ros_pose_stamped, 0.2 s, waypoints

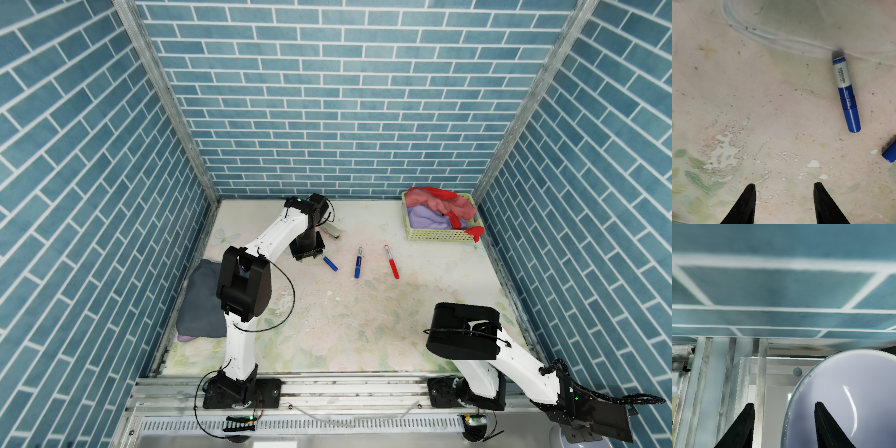R -63 -543 77, -2 -68 -73, -100 -4 7, 42. L 369 145 126, 5 3 -100, 33 -94 -1, 42. Camera -125 69 895, 64 -2 -77, -1 -100 2
right_pose: {position: {x: -0.0627, y: -0.5430, z: 0.0768}, orientation: {x: 0.679, y: -0.637, z: 0.240, w: 0.275}}
right_gripper: {position: 0.0417}
left_pose: {position: {x: 0.3688, y: 0.1450, z: 0.1265}, orientation: {x: -0.985, y: -0.169, z: -0.026, w: 0.010}}
left_gripper: {position: 0.0420}

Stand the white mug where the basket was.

right_pose: {position: {x: -0.0638, y: -0.5420, z: 0.0701}, orientation: {x: 0.672, y: -0.643, z: 0.238, w: 0.281}}
right_gripper: {position: 0.0430}
left_pose: {position: {x: 0.3291, y: 0.1970, z: 0.1627}, orientation: {x: -0.994, y: 0.017, z: -0.112, w: -0.010}}
left_gripper: {position: 0.0431}
